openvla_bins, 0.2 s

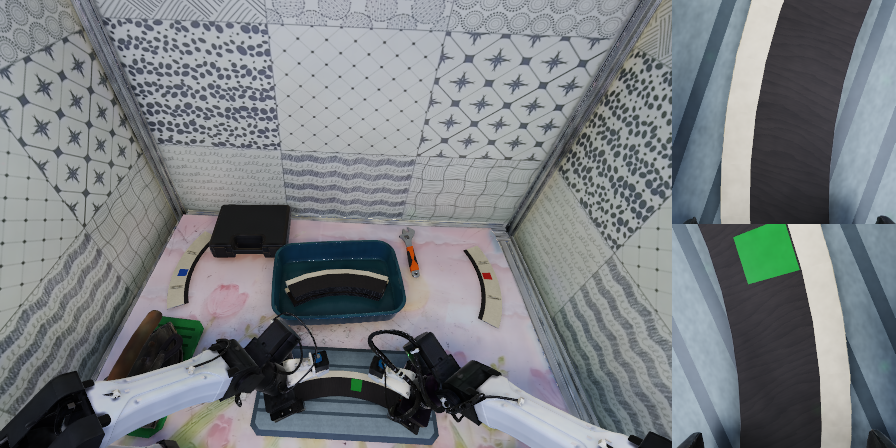R 138 389 727, -38 53 76, 44 -62 65, 79. L -91 369 731, 37 57 73, 30 68 -67, 78. Camera 820, 2 -69 -72

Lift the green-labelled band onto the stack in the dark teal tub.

128 131 132 128 127 129 215 129 131 132 128 128 128 214
